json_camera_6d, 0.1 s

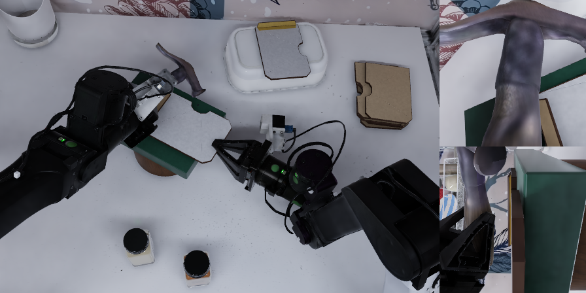R -1 0 795, -87 -45 20, -3 46 89, 5. L -138 -88 786, 27 -45 85, 63 75 20, 31. Camera 833, 4 -45 -89
{"right": {"position": [-0.001, 0.000, 0.795], "rotation": [0.493, -0.764, 0.415, -0.031, 0.461, 0.887], "gripper": 0.005}, "left": {"position": [-0.138, -0.088, 0.786], "rotation": [0.728, -0.488, -0.482, 0.632, 0.750, 0.196], "gripper": 0.031}}

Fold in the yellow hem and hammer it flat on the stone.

{"right": {"position": [-0.001, 0.000, 0.795], "rotation": [0.494, -0.765, 0.414, -0.032, 0.460, 0.887], "gripper": 0.000}, "left": {"position": [-0.151, -0.107, 0.763], "rotation": [0.770, -0.235, -0.593, 0.539, 0.737, 0.408], "gripper": 0.001}}
